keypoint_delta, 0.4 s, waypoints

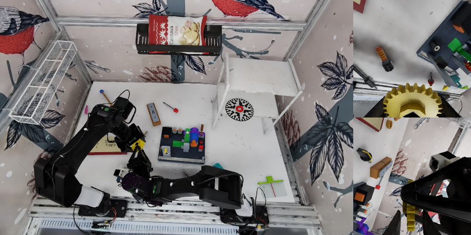R -158 760 324, -18 13 98, -36 -93 6, 27. L -167 762 347, 36 93 -7, 78 -26 56, 63. Camera 932, 0 84 54, 100 0 0

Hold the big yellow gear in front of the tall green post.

R501501500490474502509525499 L500500500468511477532489523
